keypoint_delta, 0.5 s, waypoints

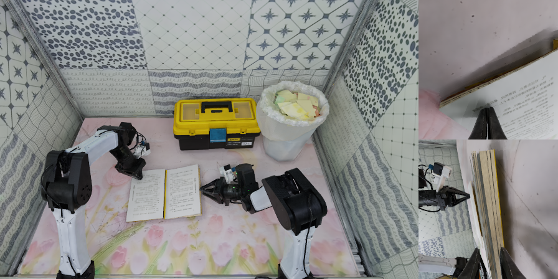R -17 843 436, -90 37 23, 35 93 -13, 23. L -281 857 504, 21 97 -10, 91 -23 -35, 0. Camera 884, 0 78 63, 100 0 0

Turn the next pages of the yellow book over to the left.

R486496512498490503500499504 L499514498496500490496500490
